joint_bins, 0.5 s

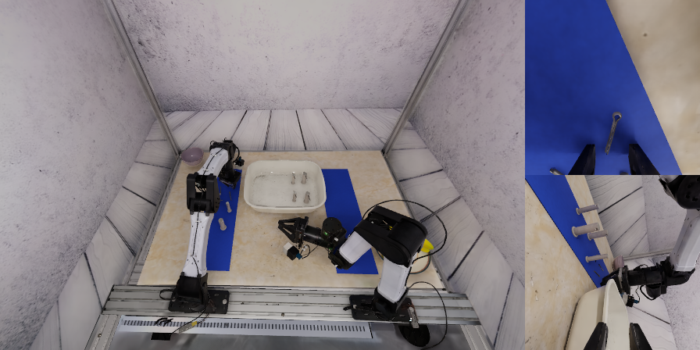R joints 43 107 21 82 -27 -78, 238 22 122, 35 93 -6, 23 -2 97, 15. L joints -5 149 136 -76 0 22, 503 263 17, 3 0 -100, -44 -90 -1, 25. Camera -157 50 862, 65 6 -76, 4 -100 -4

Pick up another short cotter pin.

128 128 128 128 128 128 44 128 126 117 137 128 128 69
